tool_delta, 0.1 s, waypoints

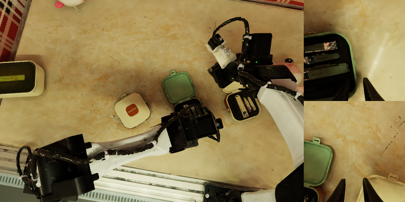R 212 663 233, -28 88 39, 82 1 58, 27. L 126 722 28, 32 95 7, 22 0 -98, 21. Camera 750, 0 98 18, 100 0 0

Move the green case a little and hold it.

R500499501501500499499 L499500502500499500501
